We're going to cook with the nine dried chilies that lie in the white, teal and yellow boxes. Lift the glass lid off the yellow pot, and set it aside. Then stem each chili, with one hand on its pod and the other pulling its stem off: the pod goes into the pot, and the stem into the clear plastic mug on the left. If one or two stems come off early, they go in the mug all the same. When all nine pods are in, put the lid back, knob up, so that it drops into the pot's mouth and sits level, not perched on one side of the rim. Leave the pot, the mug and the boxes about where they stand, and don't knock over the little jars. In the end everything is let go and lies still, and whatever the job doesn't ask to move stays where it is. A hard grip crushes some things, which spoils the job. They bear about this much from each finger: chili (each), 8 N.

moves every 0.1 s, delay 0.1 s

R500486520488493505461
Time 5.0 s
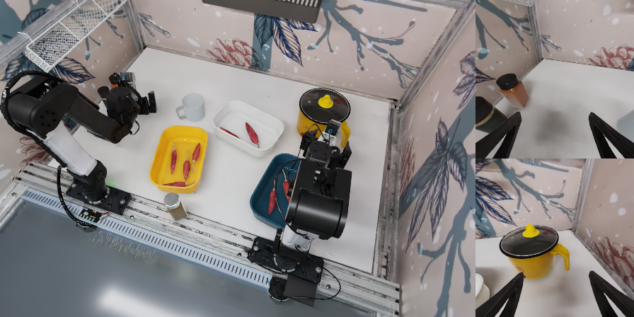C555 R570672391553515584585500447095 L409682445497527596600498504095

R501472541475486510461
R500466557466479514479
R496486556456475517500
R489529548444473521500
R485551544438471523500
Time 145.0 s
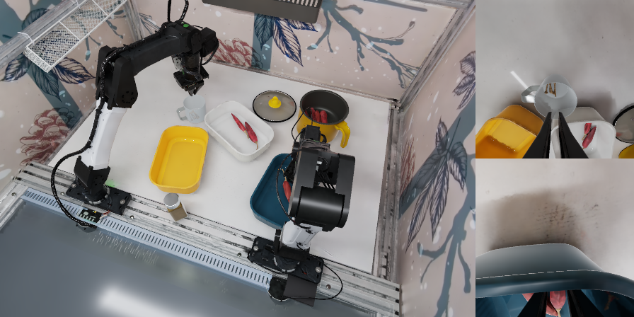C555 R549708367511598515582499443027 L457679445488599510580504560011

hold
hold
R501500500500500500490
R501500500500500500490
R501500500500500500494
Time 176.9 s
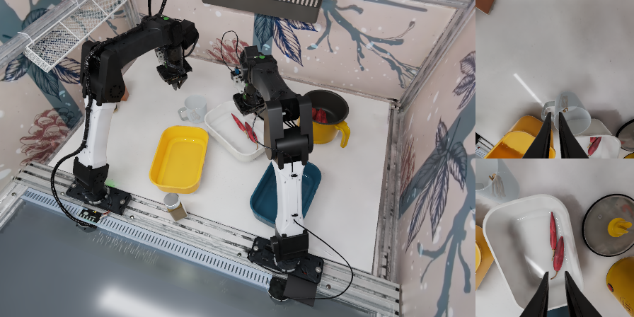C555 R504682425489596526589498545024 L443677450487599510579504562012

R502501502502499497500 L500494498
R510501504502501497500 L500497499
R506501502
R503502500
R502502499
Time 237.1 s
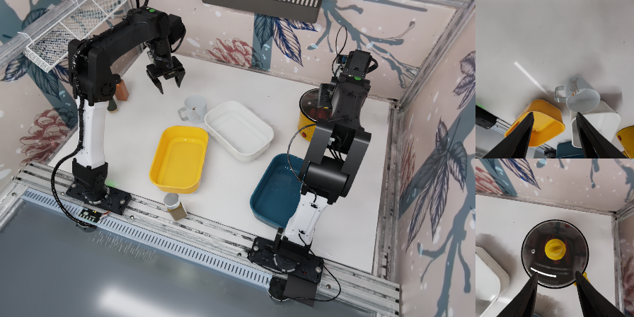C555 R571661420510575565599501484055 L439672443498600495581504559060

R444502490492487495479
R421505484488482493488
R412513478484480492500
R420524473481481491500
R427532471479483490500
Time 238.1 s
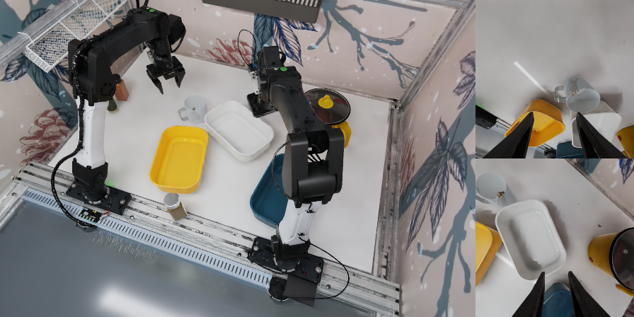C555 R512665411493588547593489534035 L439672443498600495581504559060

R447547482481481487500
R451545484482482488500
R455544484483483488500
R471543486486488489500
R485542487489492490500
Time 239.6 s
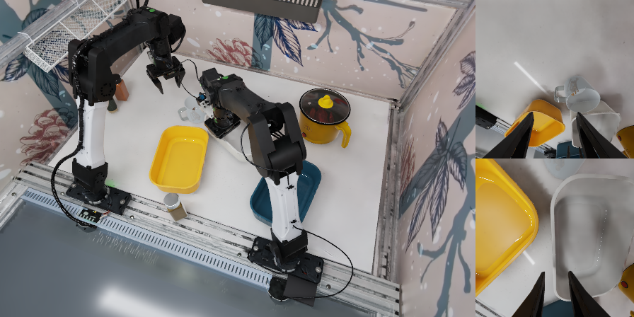C555 R484686404497598522576488564035 L439672443498600495581504559060

R501502498
hold
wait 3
R499508500
R499517500
R499523500
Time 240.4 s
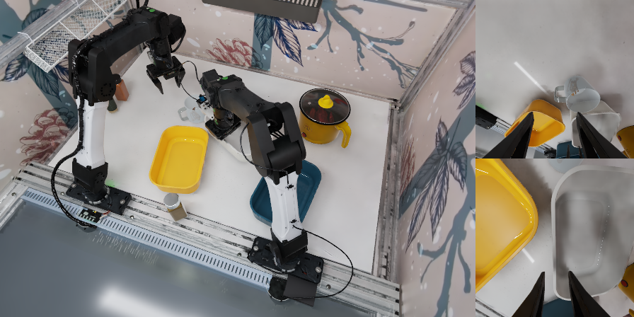C555 R485688403499598520575488565035 L439672443498600495581504559060

R499523502
R497517505502501502500
R497511507503501502500
R496506506503500502500
R497504505503500502500
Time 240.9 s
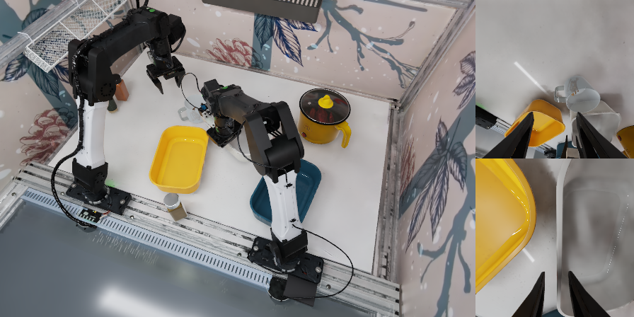C555 R485696402500598519575488565035 L439672443498600495581504559060

R498503503502500502471
R498502503502500501471
R498500503502500501486
R498499503
R498500503
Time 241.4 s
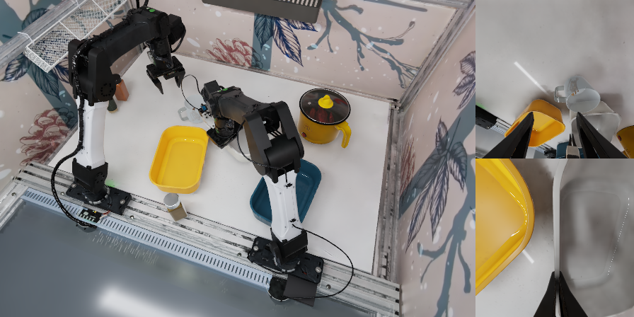C555 R485697402500598520575487565006 L439672443498600495581504559060

R498500502
R502499503501497502506
R507499503501494502500
R513499504501492501500
R517498503501491501500
R520499501500490500500
R522498500500490499500
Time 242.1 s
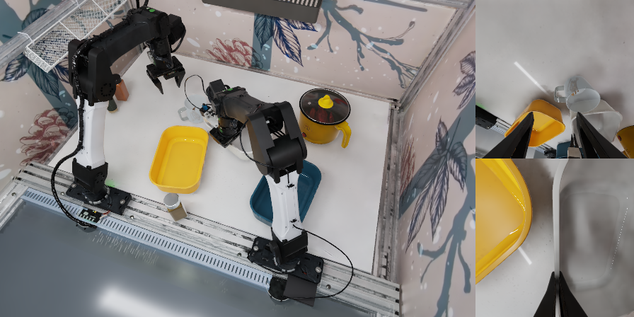C555 R487696404495598521571489570006 L439672443498600495581504559060

R523498499499489498500
R524499497499489497500
R522499496498490497500
R521499494498491497500
R518498494498494497500
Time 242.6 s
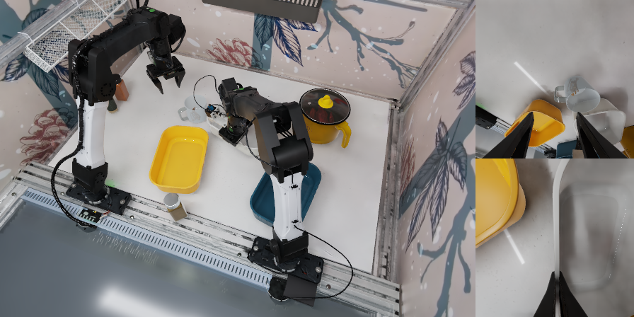C555 R492697406491597522561488578006 L439672443498600495581504559060

R515498493498496497500
R512498492497498498500
R510498492497499498500
R510498492497500498500
R509498492497500498500
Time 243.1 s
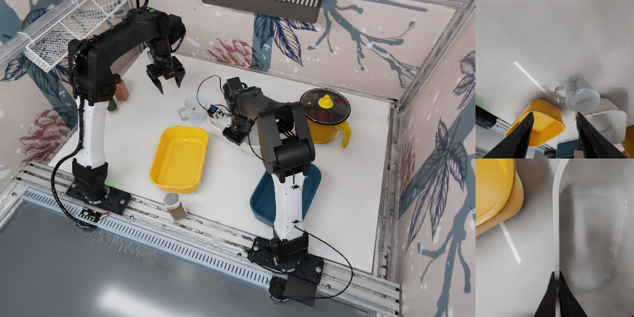C555 R494697406491597522557487581006 L439672443498600495581504559060

R509498492497500498500
R508498492497501498500
R506498492497501498500
R504498494
R502498496
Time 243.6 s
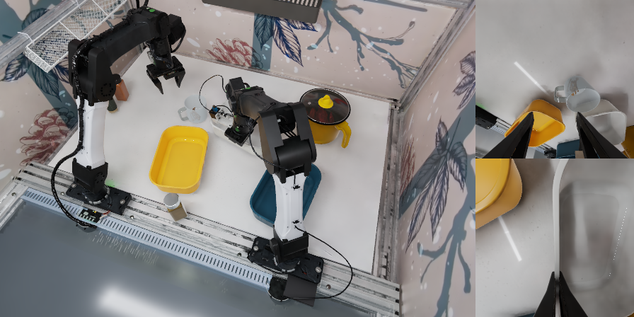C555 R496697405492598520557488581006 L439672443498600495581504559060

R500498498
hold
R499498501
R498499501
R498498502
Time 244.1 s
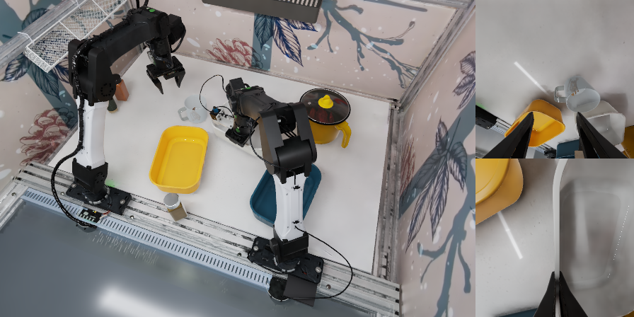C555 R497697404493598518557489581006 L439672443498600495581504559060

R498498502
R499498502
R499499502
R499499502
R499499502
R499499502
R499499502
R499499502
R499499502
R499499502
R500499502
hold
R500499501501500500529
R499499501501500500529
R498499501501499501517
R498501500
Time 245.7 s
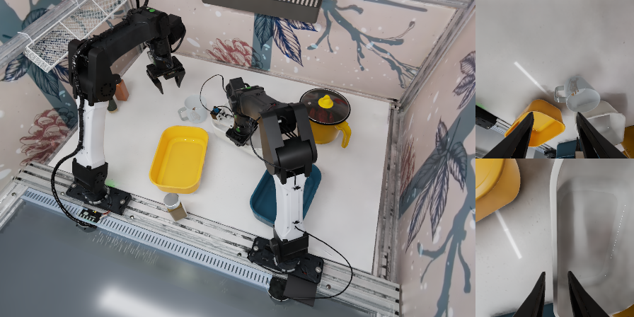C555 R497696404494598519558487581034 L439672443498600495581504559060

R498502500
R498501500
R498490500
R498481498
R498467498
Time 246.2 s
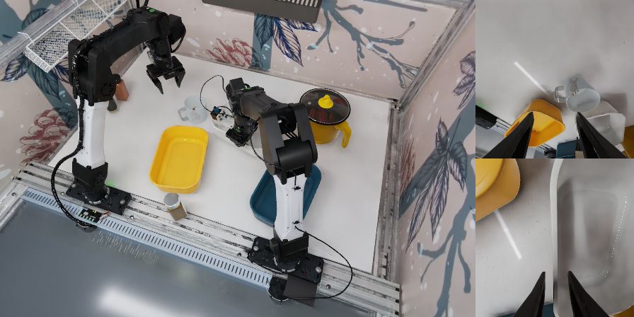C555 R498696404494598520558487581034 L439672443498600495581504559060

R498456501
R505452499500505502526
R513454492498511503526
R531465477496523504515
R546473470496533506500
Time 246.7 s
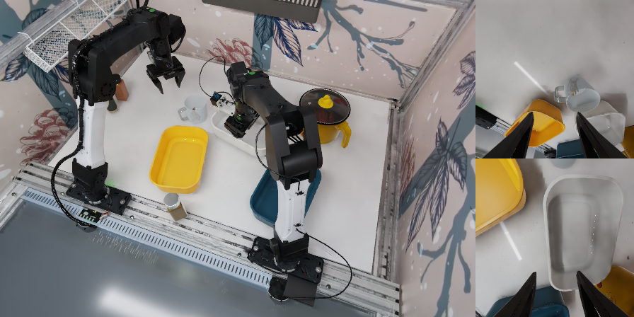C555 R499680404493597523562486577059 L439672443498600495581504559060

R558481463496542508500
R561488460496547509500
R560492461496549510500
R558492463497550511500
R537496475497535509500
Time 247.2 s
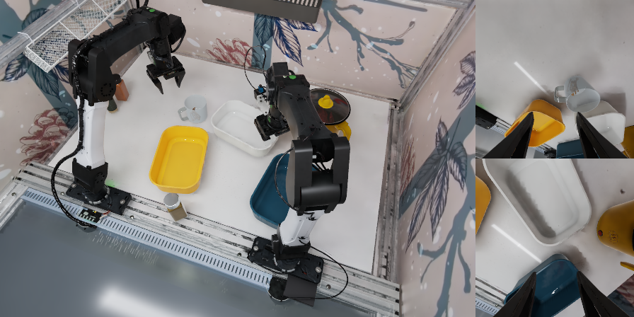C555 R525671391498597525594493534060 L439672443498600495581504559060

R516500486497520506500
R499504495497507504500
R495506497496503503500
R496506498497501502500
R496505498497501502500
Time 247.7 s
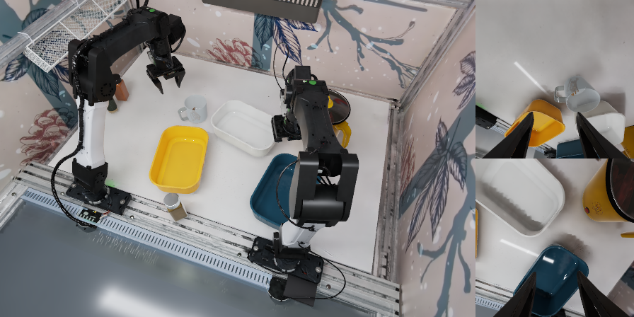C555 R534669386499597526599498510060 L439672443498600495581504559060

R497505499
R498505499
R499504500
R500503500
hold
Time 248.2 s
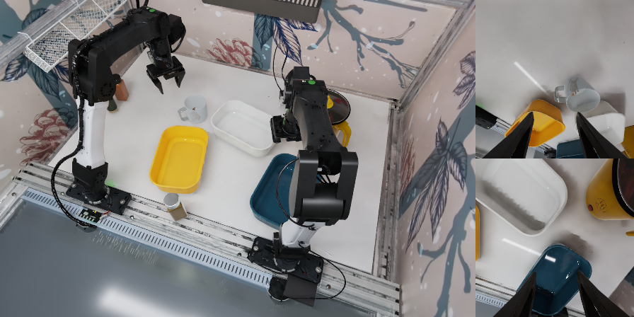C555 R533670386498597524600500509060 L439672443498600495581504559060

hold
hold
hold
hold
hold
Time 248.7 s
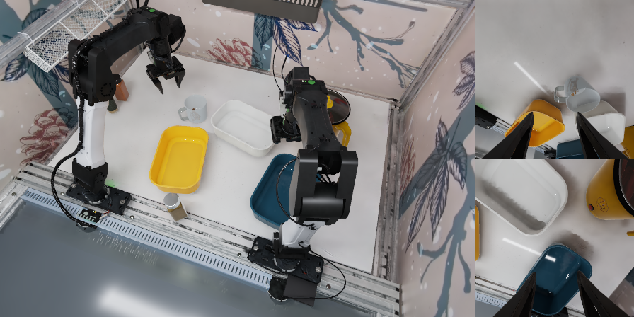C555 R533671386498597523600500509060 L439672443498600495581504559060

hold
hold
hold
hold
hold
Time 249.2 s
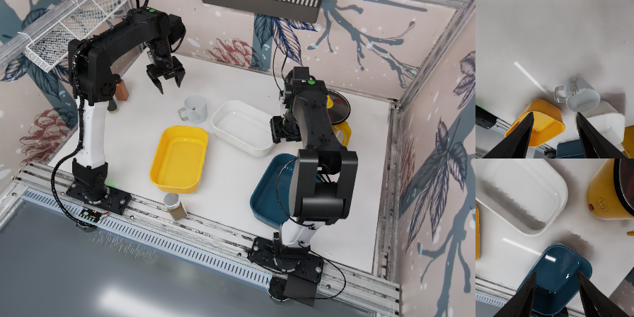C555 R533671386498597523600500509060 L439672443498600495581504559060

hold
hold
hold
hold
hold
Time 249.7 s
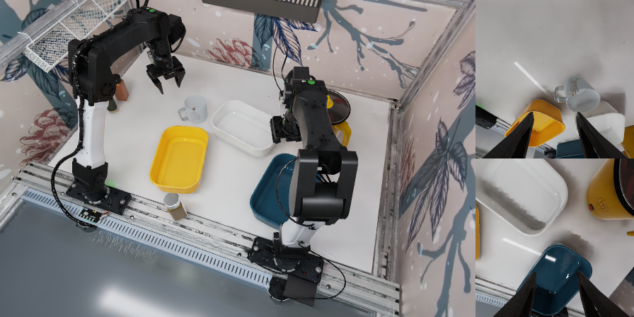C555 R533671386498597523600500509060 L439672443498600495581504559060

done
